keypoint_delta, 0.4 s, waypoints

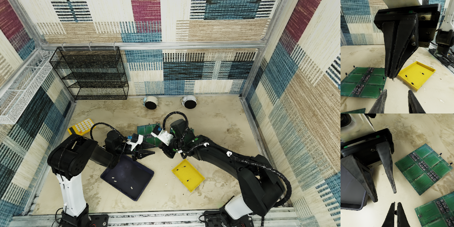R -49 748 416, -67 67 31, 44 2 90, 4. L -90 770 410, 100 4 -3, -3 0 -100, 30. Camera 884, 0 77 63, 100 1 0

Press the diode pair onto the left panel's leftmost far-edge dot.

R458511547516494545519493533 L475472480489560497491558497
